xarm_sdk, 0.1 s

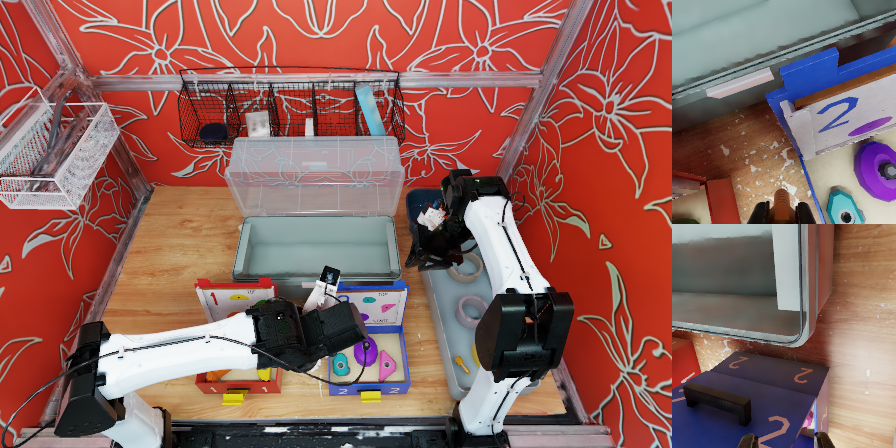R 322 -227 199, 3 41 -91, -6 -91 -41, 25. L 201 -18 194, 66 -10 -75, -30 -94 -14, 15. Camera -132 -56 877, 64 1 -76, 0 -100 -1
right.set_servo_cartesian([322.4, -226.7, 199.2, -155.7, 0.1, -3.8])
right.set_gripper_position(225)
left.set_servo_cartesian([201.4, -18.1, 193.7, -169.7, -40.6, -24.3])
left.set_gripper_position(132)

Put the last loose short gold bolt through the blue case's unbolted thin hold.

right.set_servo_cartesian([297.8, -268.8, 185.7, -164.1, -3.4, 2.9])
right.set_gripper_position(181)
left.set_servo_cartesian([181.5, -29.9, 172.2, -173.3, -33.9, -14.7])
left.set_gripper_position(0)
